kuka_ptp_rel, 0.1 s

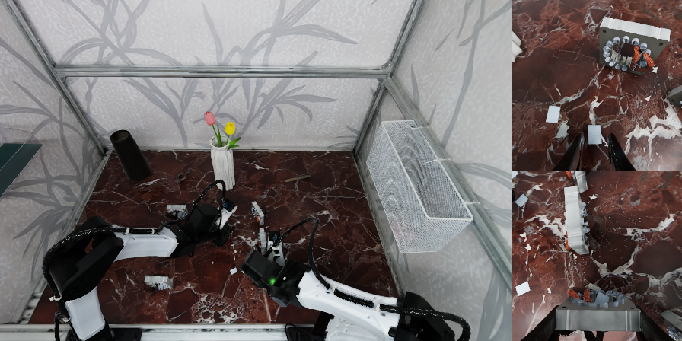R joints 57 62 33 -41 28 52, 183 -166 77, 55 1 -84, -1 -100 -2, 67. L joints -44 108 53 14 -2 -1, 341 -23 39, 54 -49 -68, -67 -74 0, 24. Camera -102 -110 867, 64 -1 -76, 0 -100 1

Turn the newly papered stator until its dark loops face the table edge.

R: PTP_REL {A1 -0.12, A2 -0.15, A3 -0.48, A4 0.56, A5 -0.16, A6 -0.34}
R: GRIP(57.0)
L: GRIP(25.4)
